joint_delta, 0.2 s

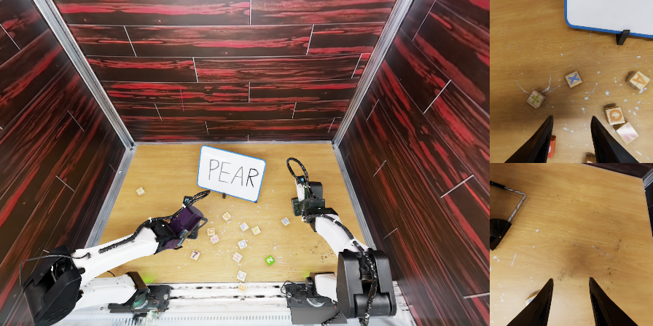R joints 1 74 35 -10 1 -9, 331 -297 91, 64 0 -77, 14 -98 12, 49. L joints -46 73 36 -27 -26 -32, 243 159 81, 58 3 -81, -9 -99 -10, 49. Camera -102 -57 908, 61 -1 -79, -1 -100 0

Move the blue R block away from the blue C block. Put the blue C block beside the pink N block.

R520517549401512479496 L424551566386498406496
